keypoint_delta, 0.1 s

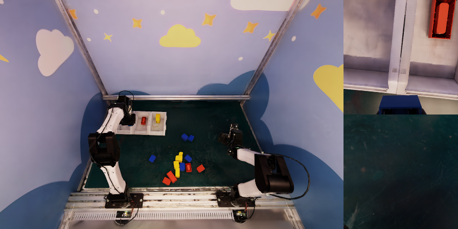R 393 846 486, 20 62 76, 97 2 -26, 97. L -282 776 547, -3 96 28, 100 1 7, 31. Camera 908, 0 78 63, 100 0 0

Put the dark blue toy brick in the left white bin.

R500500500500500500500500500 L472490530476497506538498513
